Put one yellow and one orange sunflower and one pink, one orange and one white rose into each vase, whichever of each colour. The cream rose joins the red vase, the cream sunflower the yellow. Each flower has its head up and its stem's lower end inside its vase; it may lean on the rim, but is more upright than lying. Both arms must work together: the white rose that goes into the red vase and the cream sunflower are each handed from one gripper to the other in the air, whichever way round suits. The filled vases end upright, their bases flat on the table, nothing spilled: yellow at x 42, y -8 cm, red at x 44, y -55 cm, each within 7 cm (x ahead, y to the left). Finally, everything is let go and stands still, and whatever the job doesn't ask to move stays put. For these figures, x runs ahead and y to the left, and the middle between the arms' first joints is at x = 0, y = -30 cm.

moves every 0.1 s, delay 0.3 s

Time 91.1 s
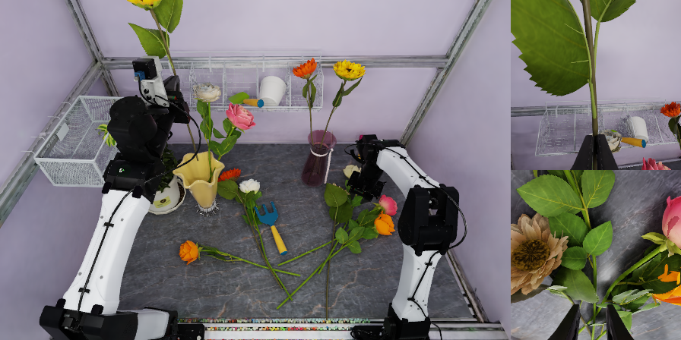C550 R587704381499600501585502447027 L456587385514481597599498485001

L500497497
L500497498
L500498498
L500498498
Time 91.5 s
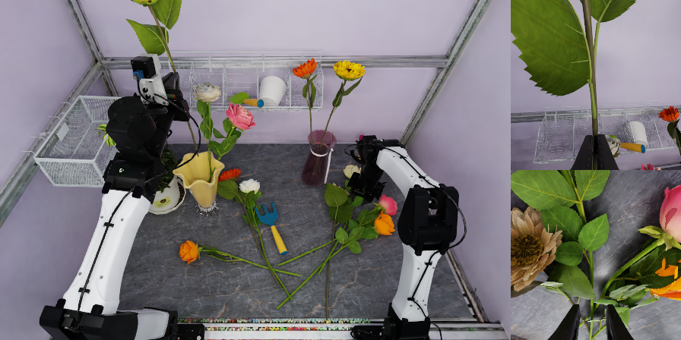C550 R587704380499600498585500447027 L456585385515478596599498484001

hold
hold
hold
L499514502497500499500
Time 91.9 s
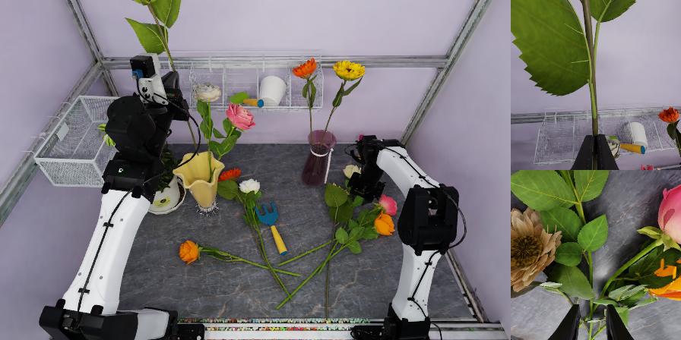C550 R587704380499600498585500447027 L456585384515477596599498484001

L498528506495500499500
L497543510493500499500
L496552515492500499500
L496553518492500499500
L496549516493500499500
L496544514494500498500
L496543514495500498500
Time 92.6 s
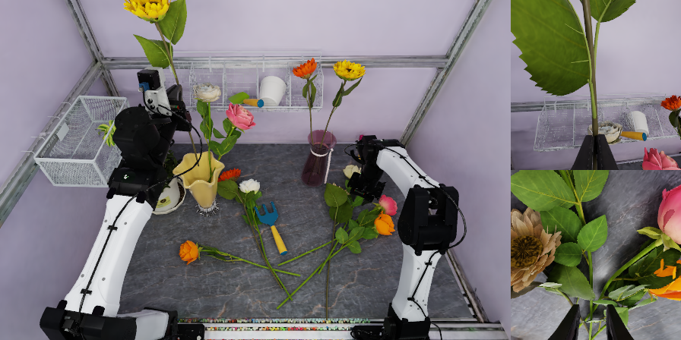C550 R587704380499600498585500447027 L456596386515484597599498484001

R500512505500497500500 L496544515495500497500
R501523510500493500500 L496547516494500498500
R500521508500493500500 L497535514495500498500
R500524505500495500500 L497534515495500498500
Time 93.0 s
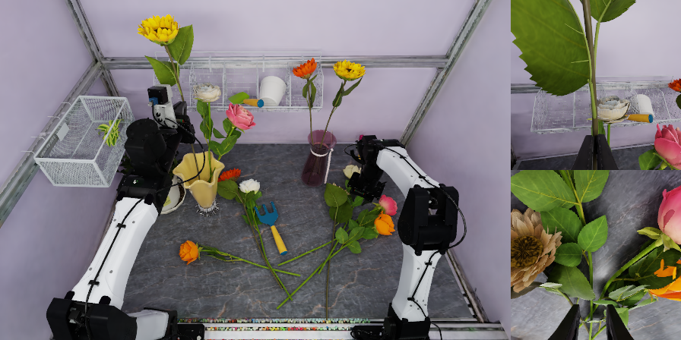C550 R587704380499600499585500447027 L455610390515491598599498484001

R501522501500496501500 L497533514496500498500
R501525498 L497536514495500498500
R501521497 L497532512495500498500
R501518497 L497528511496500498500
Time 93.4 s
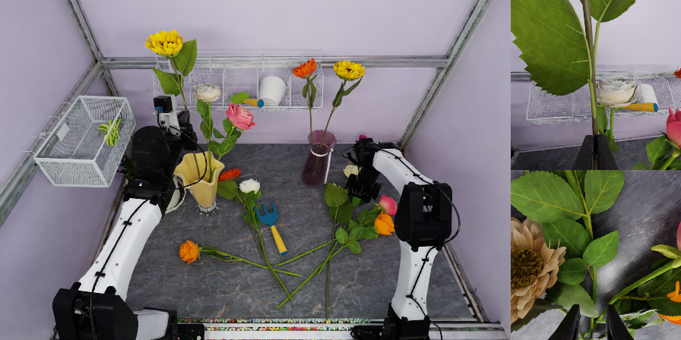C550 R587710383499600499587500451027 L455618392516494599599497484001

R500515497 L497525509497500497500
R500516496 L497525509496500498500
R500516495 L497526509496500498500
R500515495 L497525509496499498500
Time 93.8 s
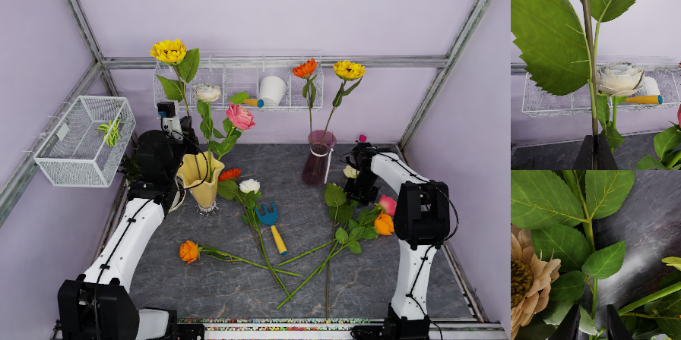C550 R587715383500600500588500453027 L455624394516497599599497484001

R500514495 L497525508496499498500
R500514494 L497525509495499498500
R500514494 L497525508495499498500
R500512493 L497523507496499498500
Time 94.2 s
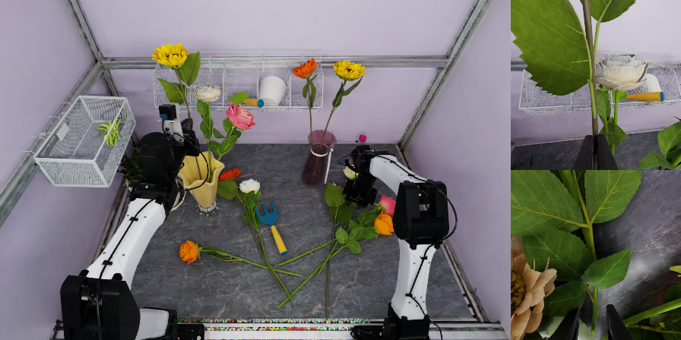C550 R587718384500600500588500453027 L455627395517498599599496483001

R500509494 L497520506496499498500
R500507493 L496518506497499498500
R500506493 L497517505497499498500
R500506493 L497517505497499498500
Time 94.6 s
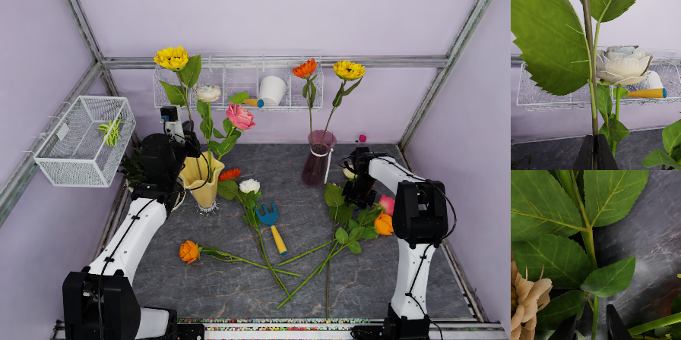C550 R587720384500600500588501453027 L455629396517499599599496483001

R500506492 L496517505497499498500
R500505493 L497515505497499499500
R500503496 L497509503
hold
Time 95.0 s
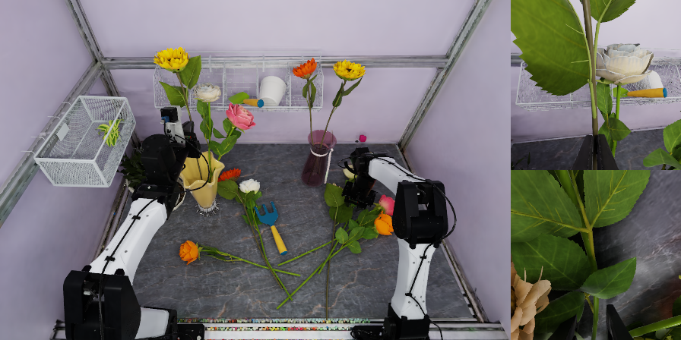C550 R587721384500600500588500453027 L455631397517499599598495483001

hold
hold
hold
hold
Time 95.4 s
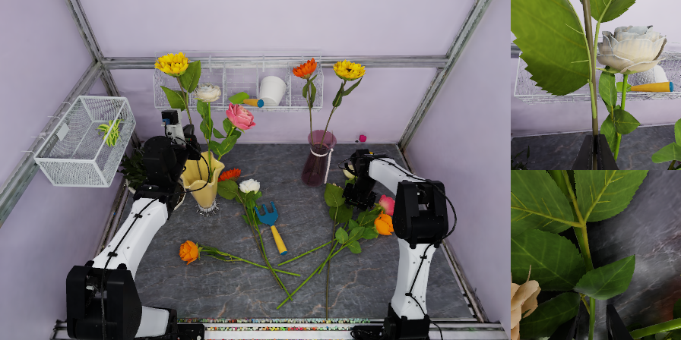C550 R587722383499600499588500453027 L454634398516502599599494484001

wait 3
R500501499500500499473 L500505501499500500500
R500501499500500499473 L500509503
R501501498500500499491 L500512504498500500500
L500512505
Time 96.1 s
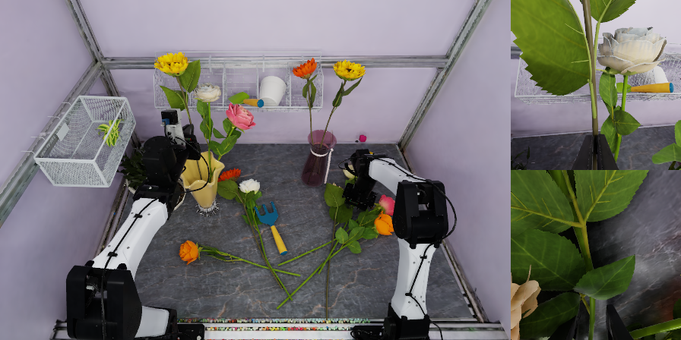C550 R587722383499600499588501453018 L454634398516501599599494484001

L500511505
L501510504498501500500
L501510504
L501509504
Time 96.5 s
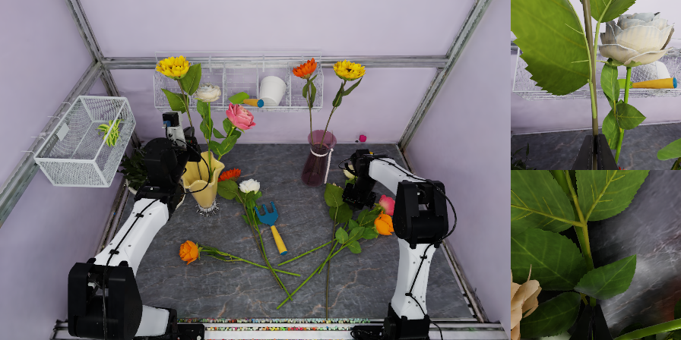C550 R587722383499600499588501453003 L454637398516503599599494485001

L501507503
L501505503
L502502502
L502501502
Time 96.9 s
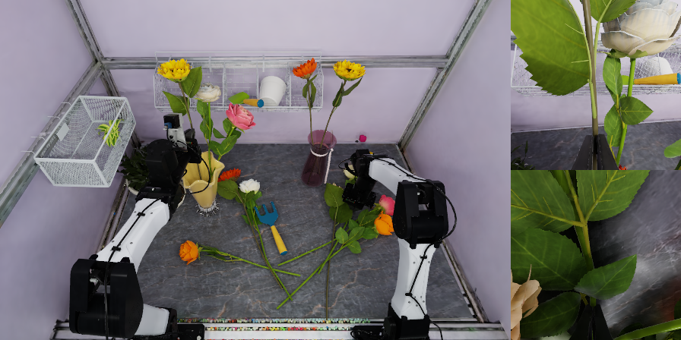C550 R587722383499600499588501453003 L454640399516504599599494485001

L502501502
L502502501
L502502501
hold
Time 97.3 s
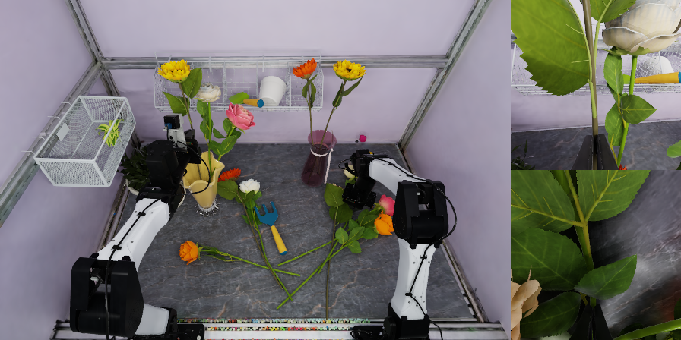C550 R587722383499600499588501453003 L454640399516504599599494484001

hold
R500486499504500498498 L501500500500500500526
R500471500509499497498 L501500500500500499526
R500466501510499496498 L501500500500500500517
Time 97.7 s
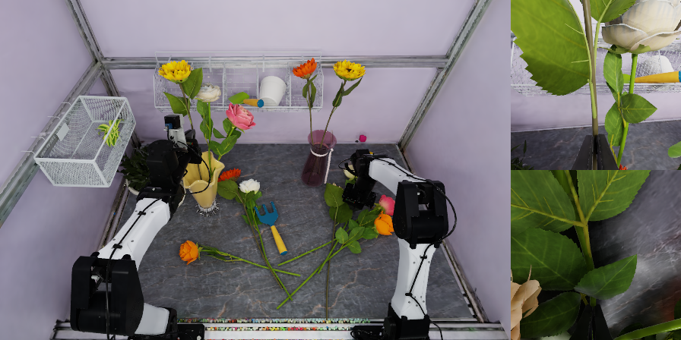C550 R587722383499600499588501453003 L454641400516504599599494484001

R500452506515499495498 L489501498499500500522
R498441511519498495498 L477501497499500500522
R497446510518498496498 L475501496499500500512
R497444510519497496498 L481501484
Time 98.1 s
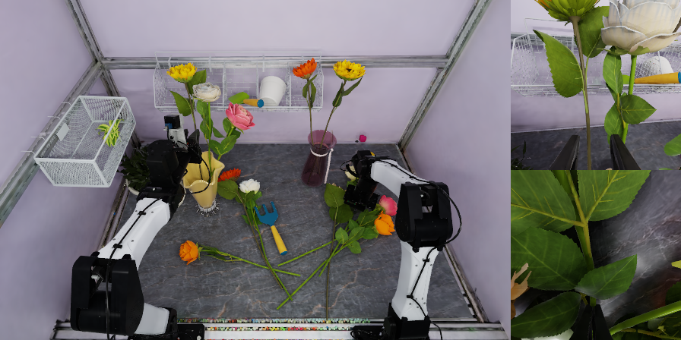C550 R588719380500600500589500453003 L454640400516504599598493484031

R497445509520497496498 L491499472
R497452507517497496498 L496496470
R495447509519496496498 L495492467
R495443510521496496498 L495496466
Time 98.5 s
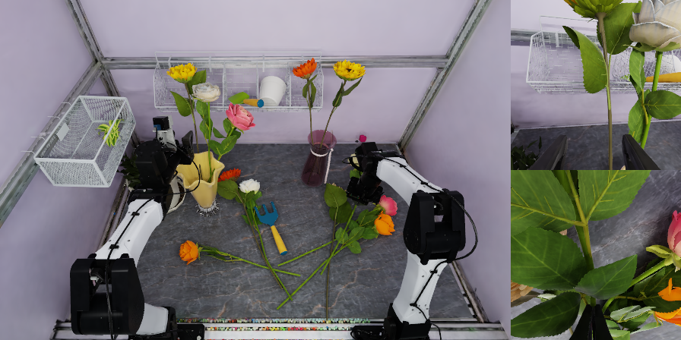C550 R587706381503599513590503456003 L446642399515505599599493485048

R496450509519496497498 L495502470
R495445509520496497498 L494503469
R495442510522496497498 L494503467
R495449509519496497498 L495505471
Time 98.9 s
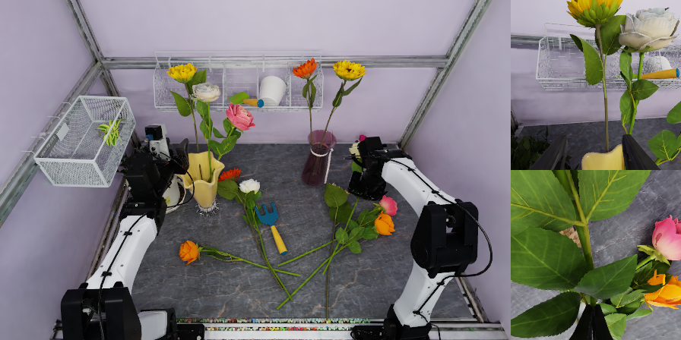C550 R586696381505597525591506460003 L445640389516503599598493484048

R494445510521496497498 L495503469
R494442510522496497498 L495504467
R494447510520496497498 L495507472496500500500
R493441511522496498498 L495508470496500499500
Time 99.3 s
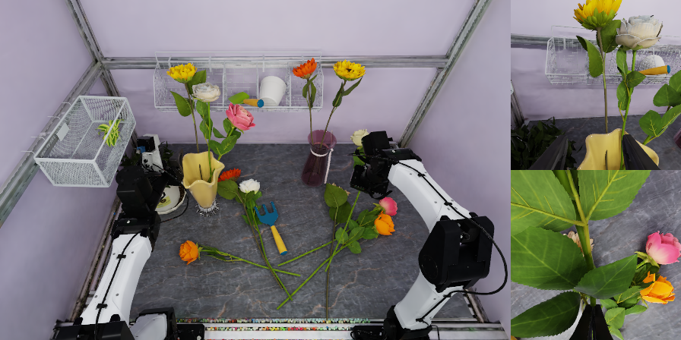C550 R585685382505592538593509464003 L443639379516502599599494484048

R493436512523495498498 L494510469495499498500
R494440512522496498498 L494513473494499498500
R492432513524496498498 L493519477491496495500
R492427514526495498498 L491529481487493492500
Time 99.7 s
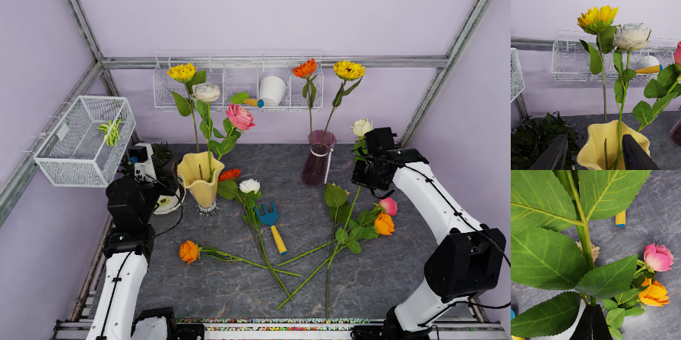C550 R583676382506588548595511470003 L441638370515501599599494485048

R493433513524496499498 L490531486486492492500
R493429512526496499498 L489534489484489491500
R492425512527495499498 L488536491483486490500
R492431511525496499498 L490532493485487491500
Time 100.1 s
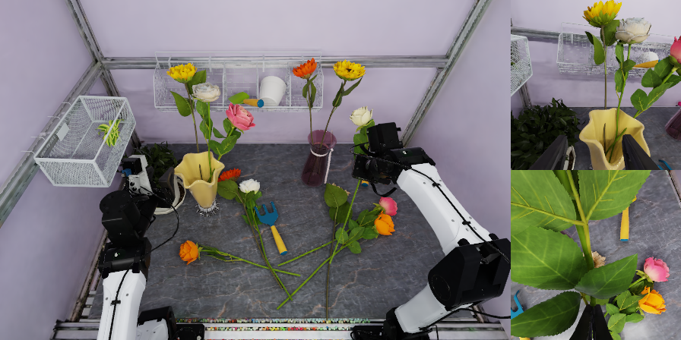C550 R581667384505581558596512476003 L440641363513505599599489487048

R491425512526495499498 L492533492484486491500
R491422511527495499498 L493534492483485491500
R492428510525496500498 L494530493485487492500
R492424509526496500498 L494530492485485492500
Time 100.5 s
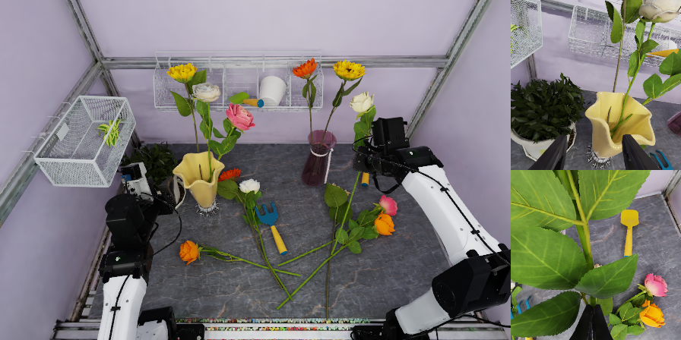C550 R579657386503573568598512483003 L438649361505518598598480499048

R491421508527495500498 L495529492484484492500
R492426507525496500498 L496524493486486494500
R491422506527495500498 L497524492485484493500
R491419506528495500498 L498521491485483493500
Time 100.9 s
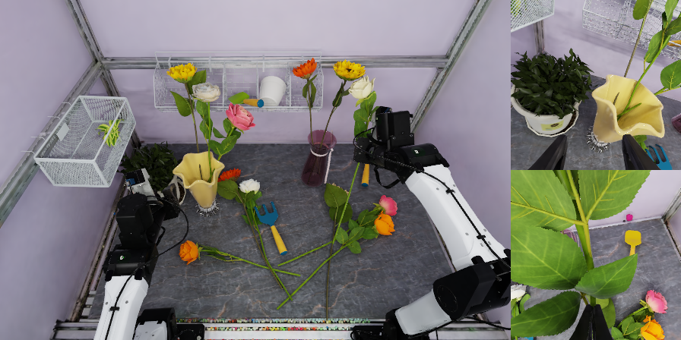C550 R577646389500565576599512489003 L438657360498531595595472511048

R493427503525496501498 L498513491490486495500
R494433501522497502498 L493507492493488497500
R493431501523496502498 L495511490491486496500
R490422503525494501498 L502517490487485495500
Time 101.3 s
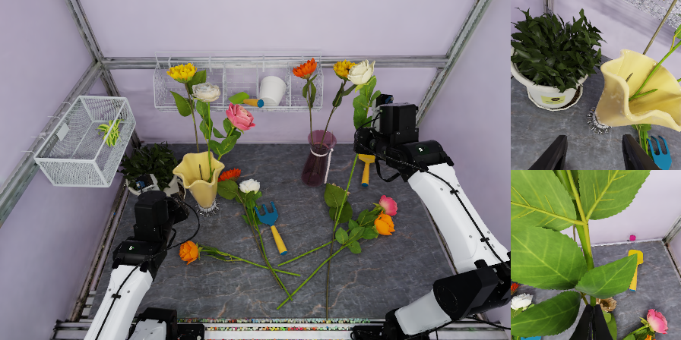C550 R574636392498554584599511496003 L441667359492547588592469525048

R490428502524495502498 L502512492490488496500
R491437501521495502498 L497508491492489498500
R489441503520494501498 L498511489491487497500
R486433505523493501498 L505515488488485496500
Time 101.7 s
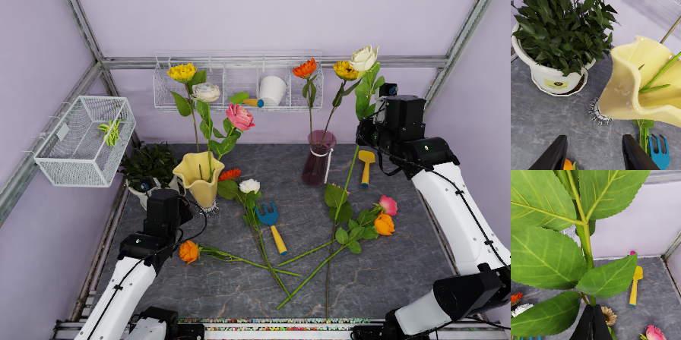C550 R574626394496545589600509500003 L444672358487556582587467536048

R487432505523493501498 L506514490488487497500
R485429505524493501498 L505517487486484496500
R485427505525492500498 L505517485485482496500
R486433503523493501498 L505513486488485497500
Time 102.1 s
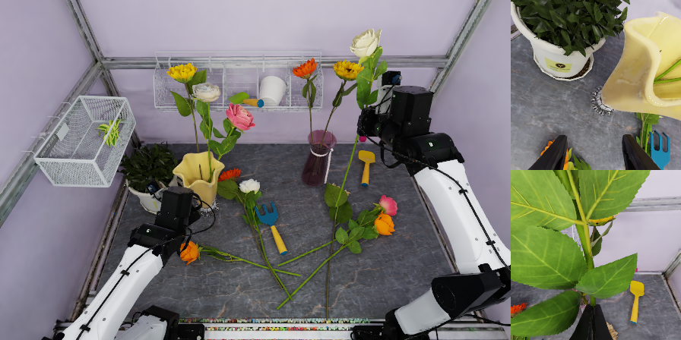C550 R572617396493535593600507505003 L447677357484565574582467547048

R485431503524492500498 L507516483486484497500
R484428503525491500498 L507518481485483497500
R486433501523492501498 L506513484487486498500
R485433501524491500498 L508516482486485498478
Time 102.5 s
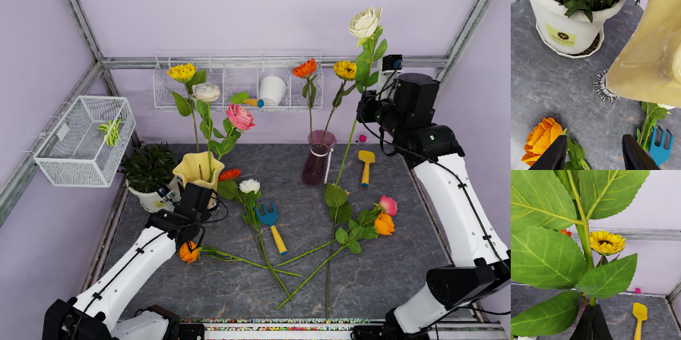C550 R569607400488524596599504511003 L453683355481576562574469560048

R484432501525491499498 L512517480484483497478
R482435506526490498498 L520521478481482496488
R482442508525490497498 L522524476479481495500
R487453501520492499498 L511515477484485497500
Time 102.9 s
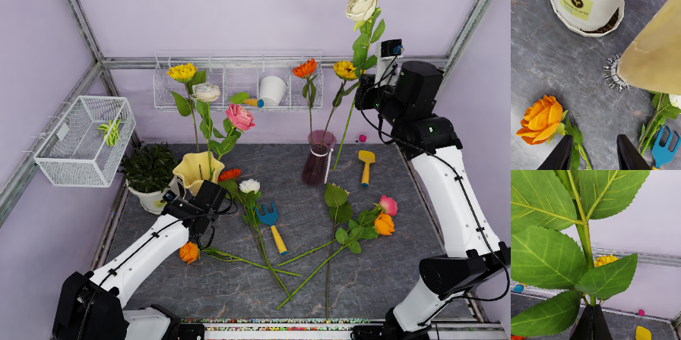C550 R565597404481512598598500519003 L458689352478584550564474572032

R488461499518493499498 L509512477484485498500
R490464497517495500498 L508510477485486499500
R491465498518495500498 L511511479484488499500
R494468497515496501498 L504509480487491501500
